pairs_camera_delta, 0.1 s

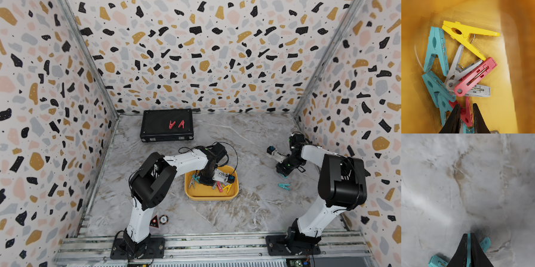R 396 187 963, -13 49 86, 76 -52 41, 4. L 46 226 912, 13 58 80, -27 80 -53, 18. Camera 879, 2 -64 -77

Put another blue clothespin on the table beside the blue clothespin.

R: position x=+1 y=+6 z=+10 rotation rx=-0.6 ry=+0.4 rz=+0.2 grip=-4 | L: position x=+1 y=+11 z=+15 rotation rx=-1.3 ry=-0.5 rz=+0.4 grip=-1
